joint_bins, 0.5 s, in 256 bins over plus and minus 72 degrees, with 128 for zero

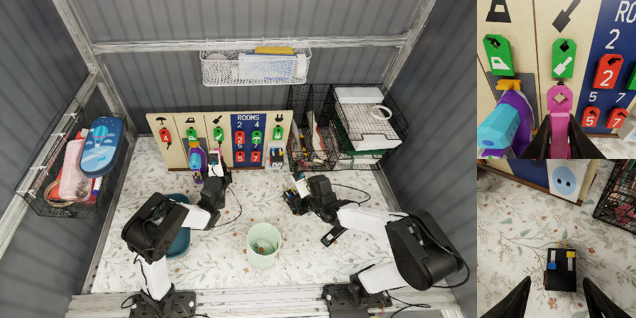R joints 20 85 34 5 -3 -3, 335 -167 64, 61 30 -73, 42 -91 -3, 68. L joints -33 107 42 66 -32 -1, 445 124 184, 100 -1 -1, -1 -100 4, 22. Camera -112 57 900, 61 -1 -79, -4 -100 -2

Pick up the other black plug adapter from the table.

128 128 128 127 128 128 195 128 128 128 129 129 128 0
